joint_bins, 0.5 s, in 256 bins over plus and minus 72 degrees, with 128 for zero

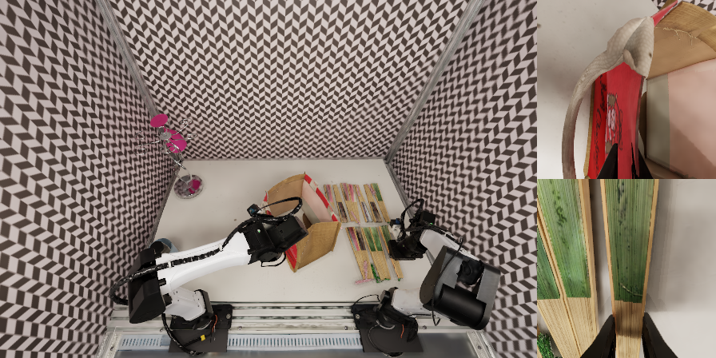R joints -30 79 39 -43 -4 -30, 199 -404 25, 12 0 -99, 1 -100 1, 23. L joints -65 80 66 -47 -36 -94, 234 50 193, 69 -10 -71, 42 -75 52, 12. Camera -114 70 872, 64 1 -77, 0 -100 -1

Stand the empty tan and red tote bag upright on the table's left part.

128 124 134 118 128 128 98 155 108 114 135 148 169 0
